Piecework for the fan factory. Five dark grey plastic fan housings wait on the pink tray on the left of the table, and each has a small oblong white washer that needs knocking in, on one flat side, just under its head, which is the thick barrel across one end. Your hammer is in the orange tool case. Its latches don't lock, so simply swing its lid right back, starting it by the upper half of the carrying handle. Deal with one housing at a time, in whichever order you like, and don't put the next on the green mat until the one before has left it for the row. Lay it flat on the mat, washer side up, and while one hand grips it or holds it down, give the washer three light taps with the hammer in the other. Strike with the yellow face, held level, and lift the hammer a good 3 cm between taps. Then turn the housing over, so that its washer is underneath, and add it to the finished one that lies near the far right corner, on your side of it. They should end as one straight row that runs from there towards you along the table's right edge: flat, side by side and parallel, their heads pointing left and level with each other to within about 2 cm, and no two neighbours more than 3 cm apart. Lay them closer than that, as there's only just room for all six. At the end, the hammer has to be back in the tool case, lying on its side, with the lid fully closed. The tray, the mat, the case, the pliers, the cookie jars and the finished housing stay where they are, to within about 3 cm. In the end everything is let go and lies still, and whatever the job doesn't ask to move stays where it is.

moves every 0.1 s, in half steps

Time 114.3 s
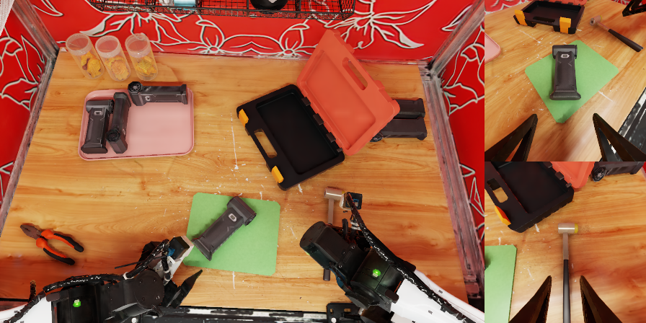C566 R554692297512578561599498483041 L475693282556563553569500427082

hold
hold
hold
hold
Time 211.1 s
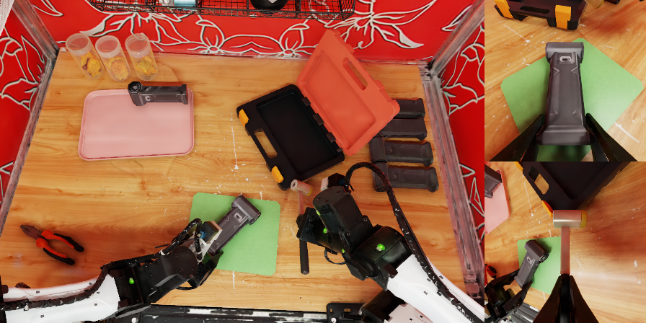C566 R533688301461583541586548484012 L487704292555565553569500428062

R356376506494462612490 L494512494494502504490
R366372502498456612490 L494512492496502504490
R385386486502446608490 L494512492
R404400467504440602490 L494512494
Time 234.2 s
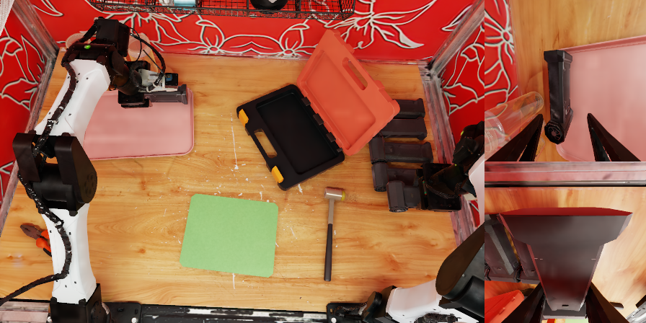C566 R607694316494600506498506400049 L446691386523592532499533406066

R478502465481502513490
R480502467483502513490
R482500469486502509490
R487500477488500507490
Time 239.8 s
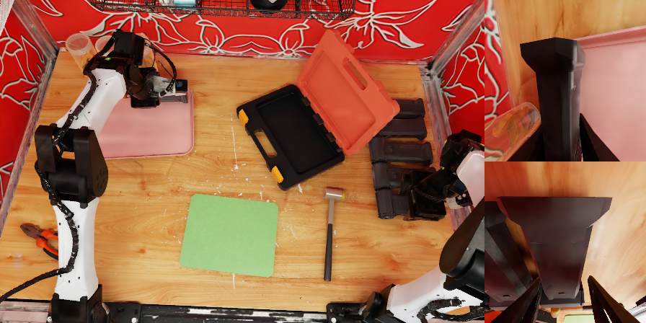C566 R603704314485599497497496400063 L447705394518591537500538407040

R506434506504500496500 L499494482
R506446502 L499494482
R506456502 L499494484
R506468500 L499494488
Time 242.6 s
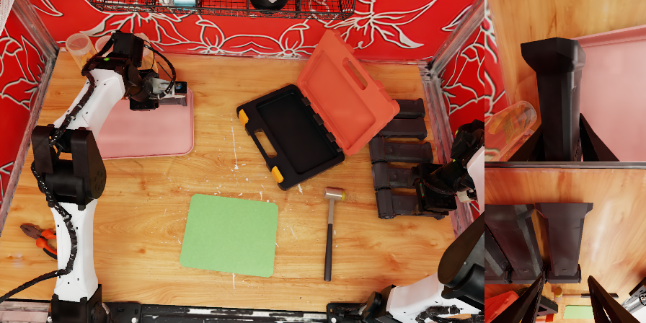C566 R604695315487599499498498400063 L447705391518592535500535406040

hold
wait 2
L500504502500500500514
L500508502
L500510500
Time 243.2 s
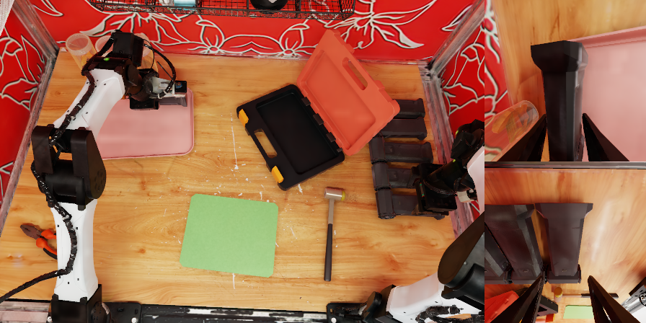C566 R604695315487599499497498400063 L447704392518591536500537407052

L500514496498500500491
L499516488496500500491
L499518484494500500495
L501518480494500500500
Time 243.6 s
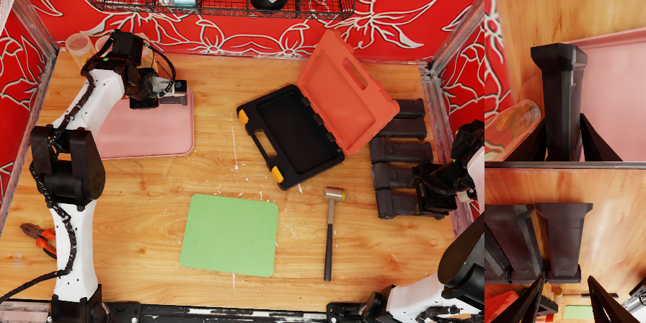C566 R604695315487599499497498400063 L447703392518591537500538407044

L501516480494500500500
L501516478494500500500
L501516476492500500500
L501522474490500501500
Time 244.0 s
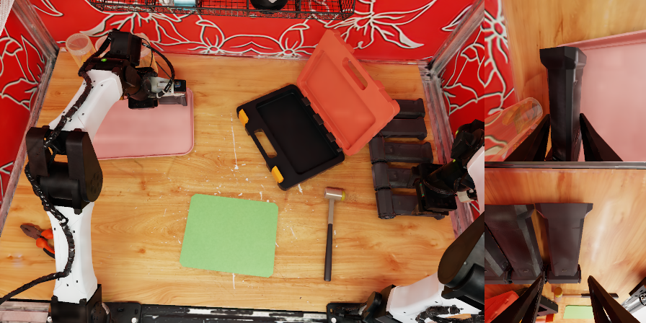C566 R604695315487599499497498400063 L447701391519590539500539408044

L501526474490500501500
L501530476490500501494
L501530478490500501494
L501526482490500501492
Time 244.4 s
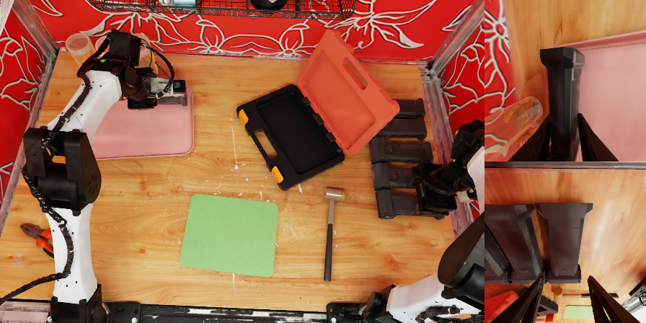C566 R604695315487599499497498400063 L447701390519590539501540408038

L501528480488500501495
L501530478488500501463
L501528478488500501463
L503530478488500501464
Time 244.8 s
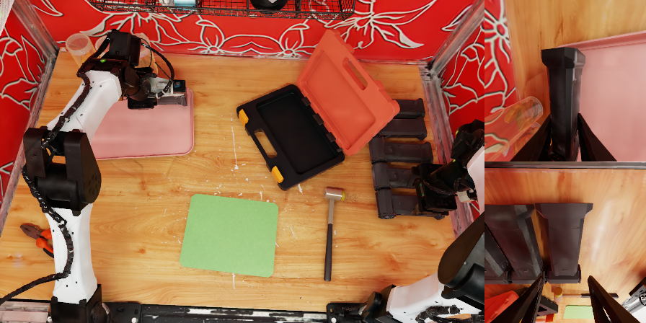C566 R604695315487599499497498400063 L447700391519590540501540408037

L501530478488500501490
L501528478488500501490
L501528480488500501490
L501528480488500501490
L501526480488500501490
L501526482490500501490
L501524482490500501490
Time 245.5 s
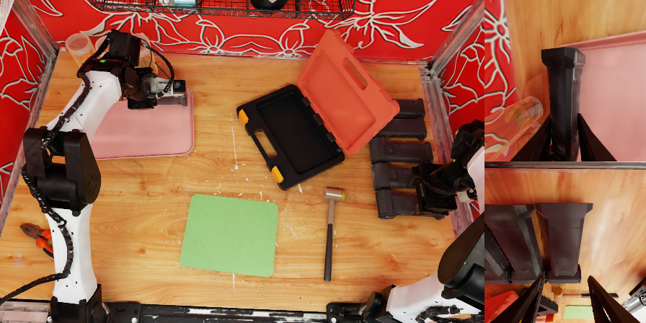C566 R604695315487599499497498400063 L447700390519590540501540409037

L501524484490500501490
L501524484490500501490
L501524484490500501490
R494496498502494496500 L501516490492500500514
R488492497506486492500 L502510494496500500514
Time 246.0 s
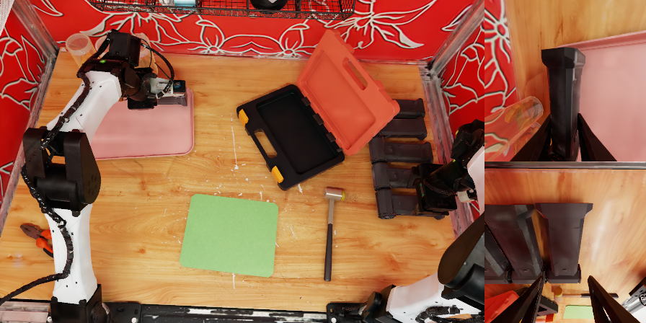C566 R604695315487599499497499400063 L447700390519590540501541409037

R467484490511470483490 L500508496496500500523
R451478483517454475490 L500500506502500500510
R431474478522438467489 L501500510504500502505
R427472476528430460495 L501500516504498504500
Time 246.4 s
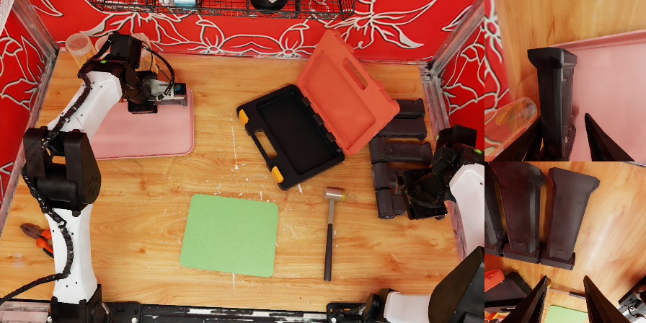C566 R594691311498600507522508403050 L447702388518591536501537407059

R425476478530426456492 L503506518502496506500
R427482480531426454494 L507510522501496510500
R429490482531426454493 L509516526499496510500
R431496484531430454500 L512520527499496512500
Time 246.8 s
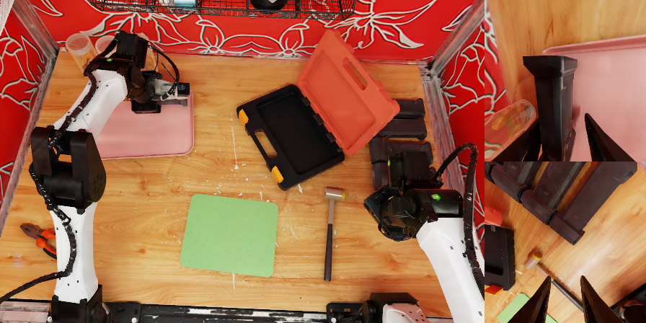C566 R577688304510596526563514424041 L449704389515593534501534406059

R431500488533432454500 L505514526501496510500
R429504490535432454500 L499506526504496508500
R429510492538436456500 L495500524506496506500
R430512494540438458500 L493498524506498506500
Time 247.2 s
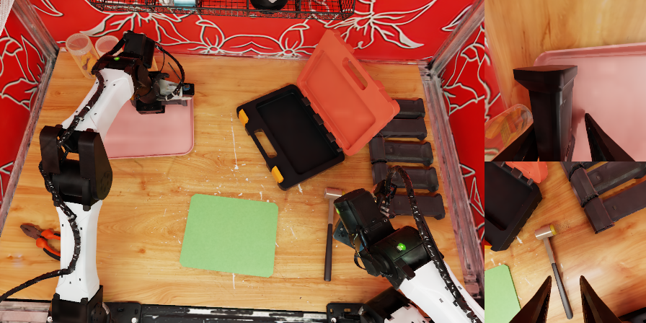C566 R562690298513588546592507461040 L450705389513594532501532405059

R442512497534450466500 L493498524508498504500
R452510501530462472500 L493498524508500504500
R475500511525482485500 L493498524508500504500
R489496517520496493500 L495498524508500504500
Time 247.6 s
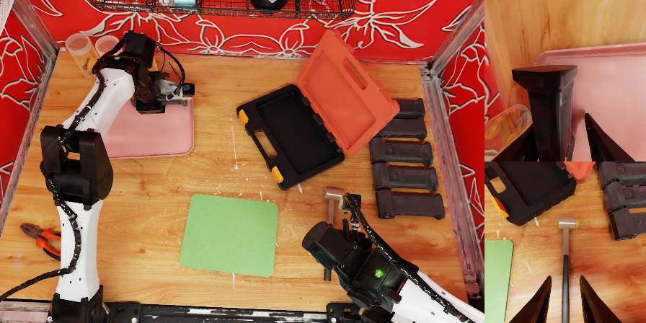C566 R554693295510581558599497486040 L450706389512594531501531405059

R499492518514504499500 L495496524508500504500
R501494514510506499500 L495494520508500504500
R501496512508504500500 L497488518508500502500
R501498510508504500500 L497486516510500501500
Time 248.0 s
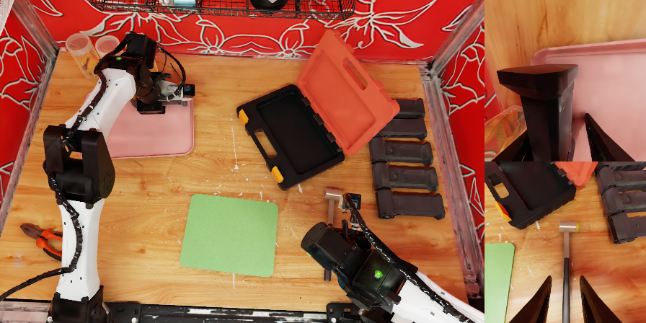C566 R554692296511579560599497486040 L450707390510595531501531405059

R498498508506504500500 L497486516510500499500
R498500504 L499486514508500500500
L501490510
L500490504
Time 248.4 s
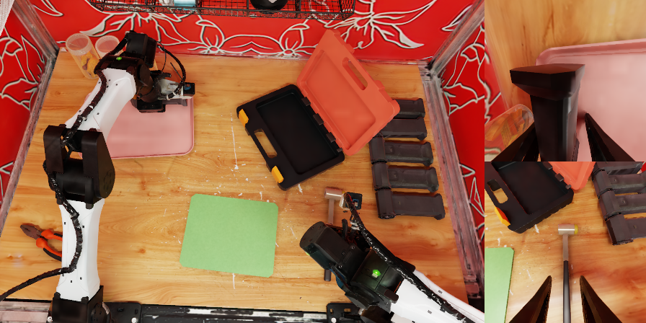C566 R554692297513578562599497483040 L450707391510594533501533406059

L500492504
L500492502
L500492500
L500494500
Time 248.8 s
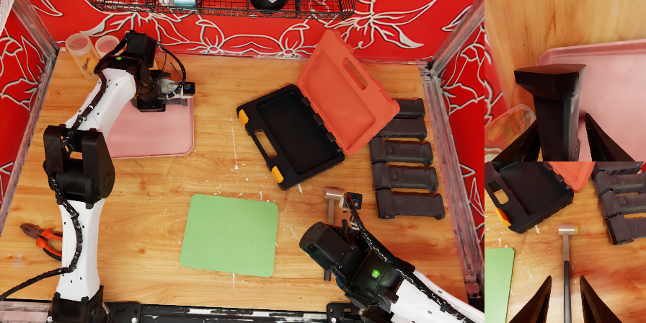C566 R554692297512578562599498483040 L450706392510593534501534406059

L500494500
L502494500
L502494500
L500494500
L500494500
L500494500
L502494500
L500494500
L500494500
L500494500
L500494500
L500494500500500500484
L500496500500500500484
L502494500500500500492
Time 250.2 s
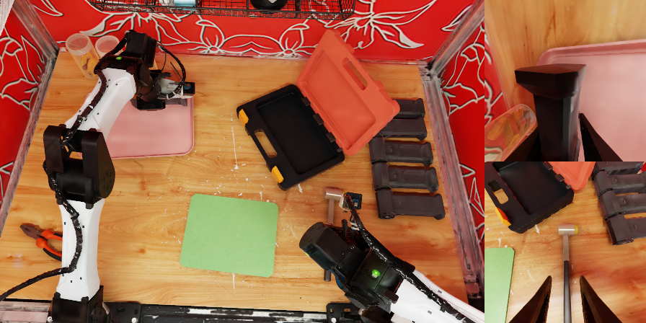C566 R554692297512578562599498483040 L450706392510594534501534406044

hold
hold
hold
L500500500500500500486
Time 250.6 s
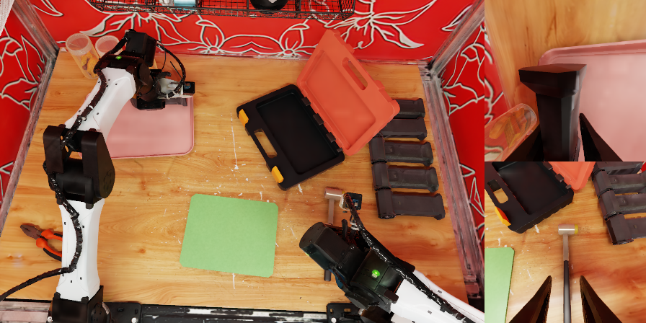C566 R554692297513578562599497483040 L450706392510593534501534406042

L500500500500500500486
L500502498500500500490
L500502500500500500491
L500502500500500500491
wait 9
L500498498
L500496496
L500486492
L499476488
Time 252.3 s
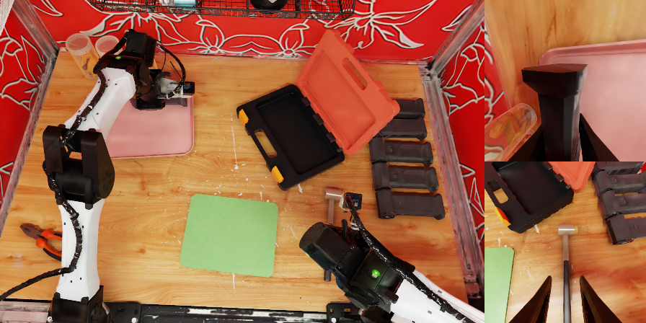C566 R554692297513578562599497483040 L450706391510594534501534406039

L499458482
L499442480
L501430480
L501428480
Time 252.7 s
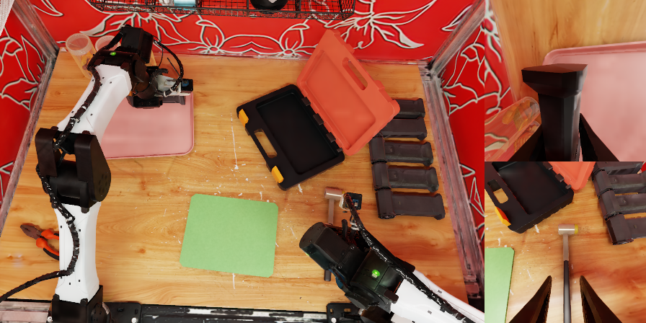C566 R554692297513578562599498483040 L449699389510594534501534406039

L501444482
L501458488
L504468496
L504472502
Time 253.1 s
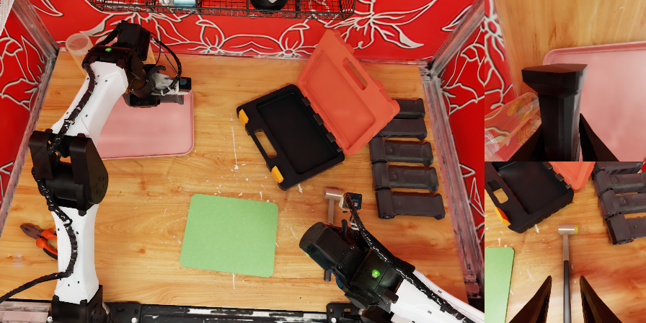C566 R554692297512578562599498483040 L449695386510594532501532405039

L504474504
L504474506
L504474506506500498490
L504474508506500498490
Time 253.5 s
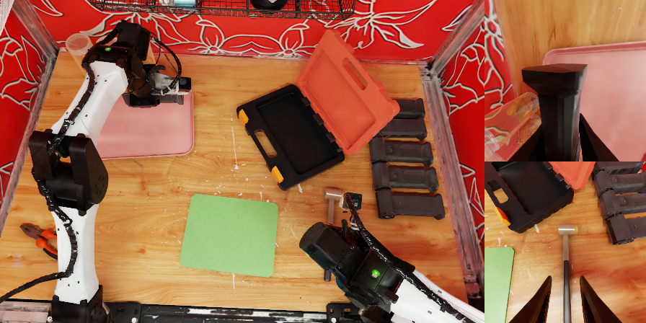C566 R554692297512578562599498483040 L449695386510594532501532405039

L504476506506500498490
L504480506
L504490502
hold
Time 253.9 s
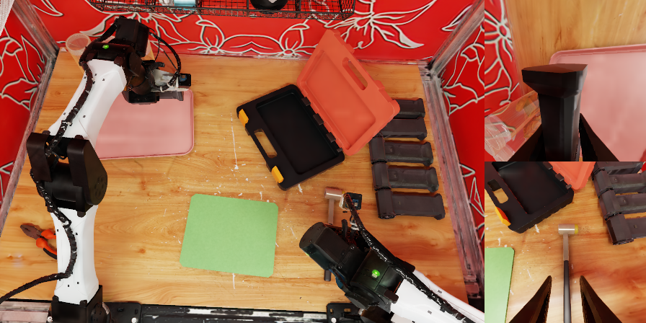C566 R554692297512578562599498483040 L449692387510593534501534406039

hold
L500504500
L500504500
L500504500
L500504500
L500504500
L500504500
L500504500
L500504500
hold
L500504500
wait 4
L505504490498492498490
L511504481496484494490
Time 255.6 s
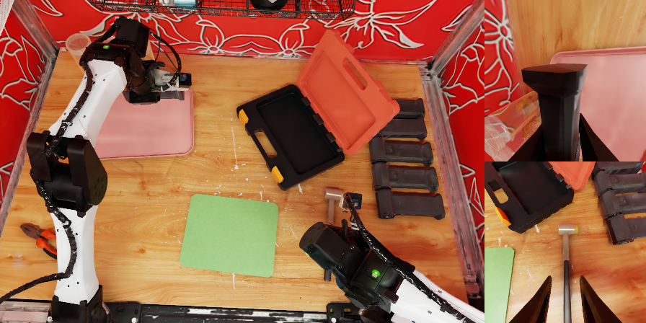C566 R554692297512578562599498483040 L450692386511593534503534406039

L529504450491466484490
L544496429489452479490
L563488404486436471490
L572486396486426467490
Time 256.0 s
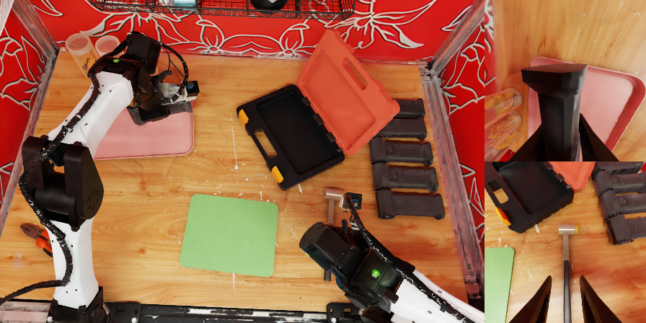C566 R554692297512578562599498483040 L455694376512595528522525406039

L574490390484418463490
L574498388480414461490
L570502392478412461490
L570504392478410461490
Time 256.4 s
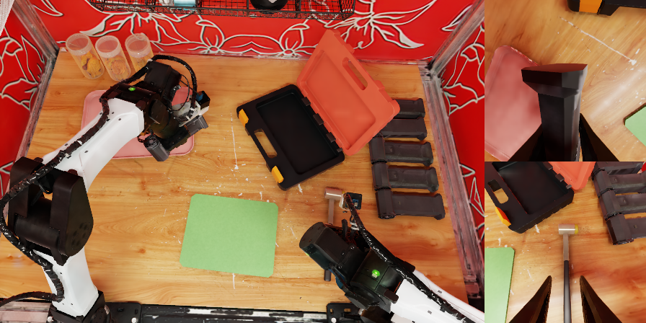C566 R554692297512578562599498483040 L468693355519595524562507422039

L570504392478412461490
L568504394478412461490
L569502400478414463490
L567504404478416463490
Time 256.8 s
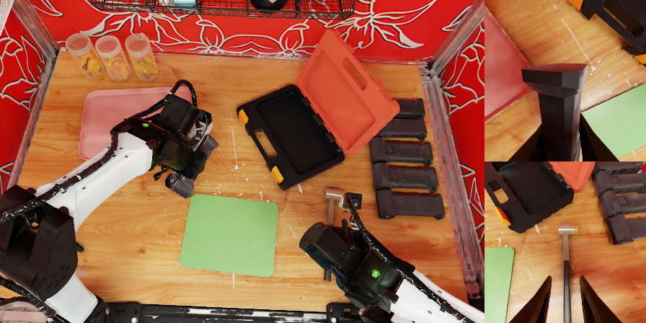C566 R554692297512578562599498483040 L477694339526594521585489448039

L565504406478418465490
L561506406478418465490
L559506409478420467490
L559506413480420467490
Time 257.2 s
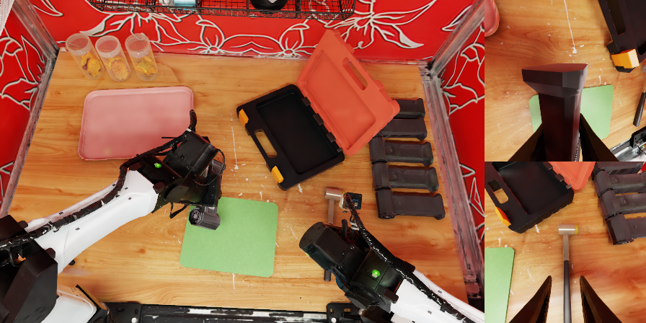C566 R554692297512578562599498483040 L487695319534592521594468487039

L552506425482428473490
L544506435485434477490
L528506462489448485490
L515508479493460490490
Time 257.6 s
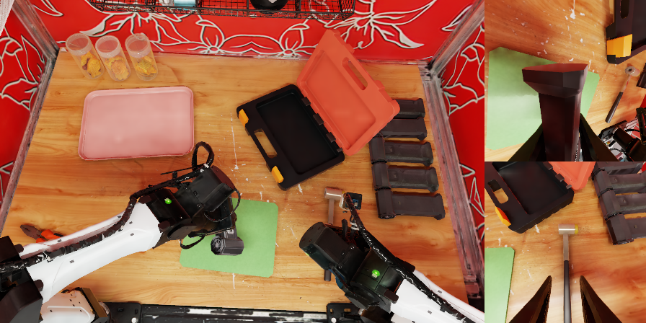C566 R554692297512578562599498483040 L494695305540589521589457514039

L502506498500474496490
L494506508502482502490
L491506513504488504490
L491506513506492506490
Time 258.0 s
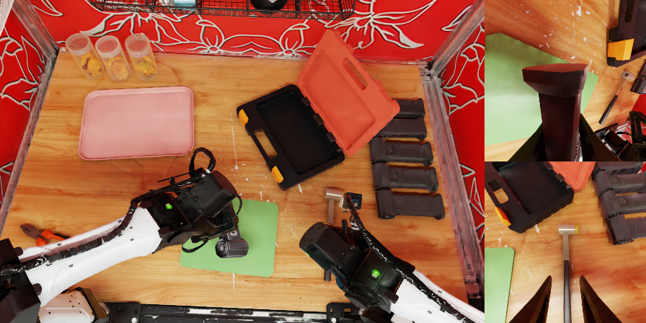C566 R554692297512578562599498483040 L494696305541589522586455522039

L493506512506496506490
L491506511506496506490
L492506508504498506490
L494506504
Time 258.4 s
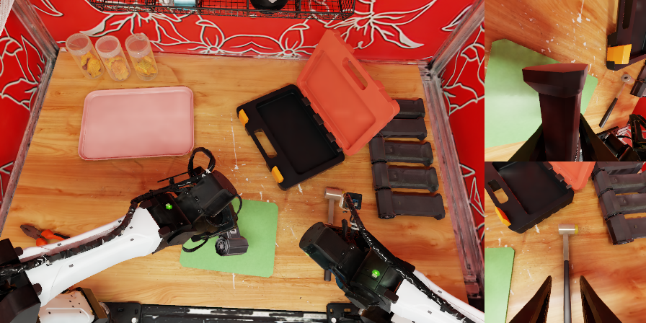C566 R554692297512578562599498483040 L494695306539588525587455522039

L496506502
L498506500
L498506498
L500506498
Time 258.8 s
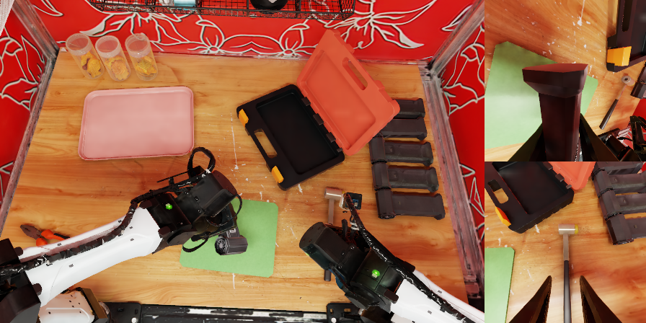C566 R554692297512578562599498483040 L493695306539589526587456522039

L500506498
L500506498
L500506498
L500504498
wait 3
R498508506502498502500 L500508498
R497516510 L502516498498500500490
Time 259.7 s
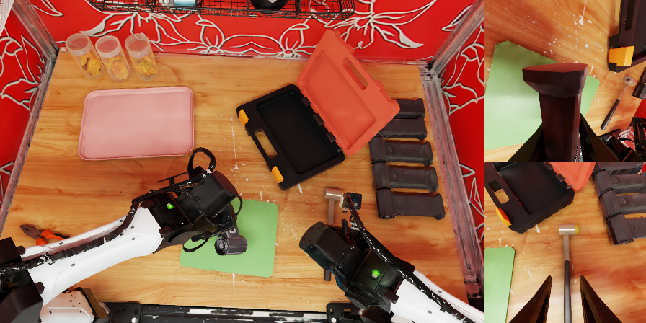C566 R554692297512577562599498484040 L493697306538589525587456523039

R499540518 L502530498496500502490
R503566522502498502500 L504540498
R509584518 L504538498
R503580518502496502500 L504530498498498498490
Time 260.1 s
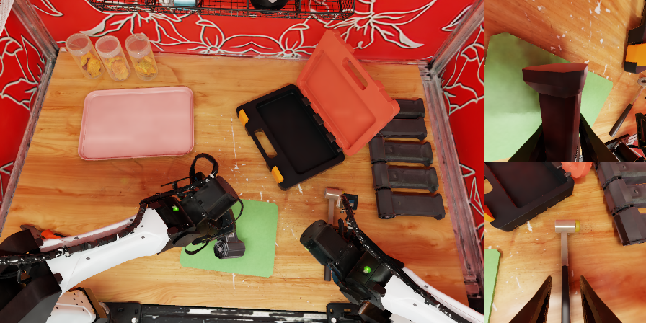C566 R555702299513578561598496483040 L492704305535591523588460524039

R495556514504496504500 L508514502
R493538512504496504500 L510506503
R494522508504496504500 L504506500500498498514
R498516504 L498506496498498500505
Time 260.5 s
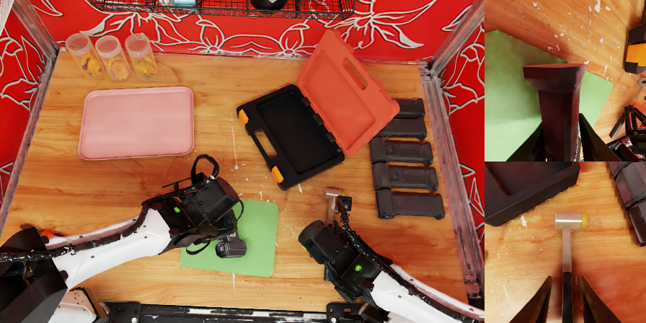C566 R555707301512578562599497484040 L493704306537590524588458523045

R504514500 L490510493492500508500
R506514496 L483510491487500517500
R508514496 L479510489483502523507
R510514493 L479504491481502525507
